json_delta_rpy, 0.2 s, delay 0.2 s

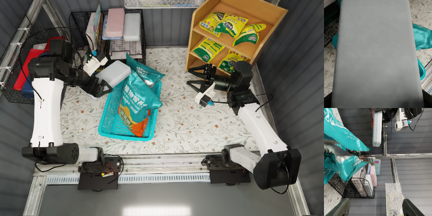R 265 -115 331, 31 95 -4, 9 2 100, 66. L 250 234 321, 35 -44 -83, -66 -74 12, 87. Camera -186 -5 936, 46 1 -89, -2 -100 -2

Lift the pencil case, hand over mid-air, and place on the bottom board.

{"right": {"rotation": {"roll": 0.4, "pitch": 0.0, "yaw": -0.3}, "grip": 0.74}, "left": {"position": {"x": 0.0, "y": -42.7, "z": -0.6}, "rotation": {"roll": 0.2, "pitch": -0.2, "yaw": -12.1}, "grip": 0.78}}
